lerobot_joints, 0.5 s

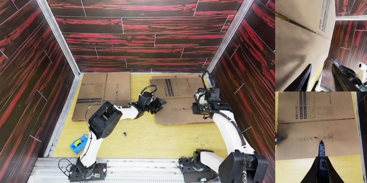R joints -10 64 50 -44 -3 -5, 279 -342 153, 51 -4 -86, -8 -100 0, 18. L joints -47 126 76 23 22 -81, 357 -161 85, 29 -86 -42, 17 -39 91, 51. Camera -120 35 874, 61 -3 -79, -6 -100 -1
{"right_j1.pos": -10.5, "right_j2.pos": 64.1, "right_j3.pos": 50.0, "right_j4.pos": -44.5, "right_j5.pos": -3.1, "right_j6.pos": -4.7, "right_grip.pos": 19, "left_j1.pos": -46.8, "left_j2.pos": 125.8, "left_j3.pos": 76.4, "left_j4.pos": 23.0, "left_j5.pos": 22.1, "left_j6.pos": -81.2, "left_grip.pos": 55}

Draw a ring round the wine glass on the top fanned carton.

{"right_j1.pos": -7.7, "right_j2.pos": 63.9, "right_j3.pos": 44.9, "right_j4.pos": -39.5, "right_j5.pos": -1.0, "right_j6.pos": -1.3, "right_grip.pos": 0, "left_j1.pos": -47.0, "left_j2.pos": 128.2, "left_j3.pos": 75.1, "left_j4.pos": 23.6, "left_j5.pos": 20.9, "left_j6.pos": -79.5, "left_grip.pos": 54}
